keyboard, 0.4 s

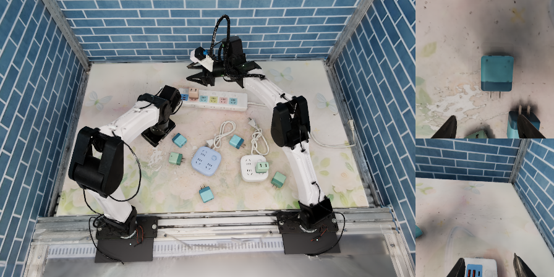R -56 724 657, -94 31 12, 8 -16 98, 47. L -176 827 439, -20 97 15, 61 0 79, 59. Camera 901, 1 89 46, 100 -1 0

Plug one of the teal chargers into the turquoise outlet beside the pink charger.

R> d1 r12 i1 j1 L> a1 w8
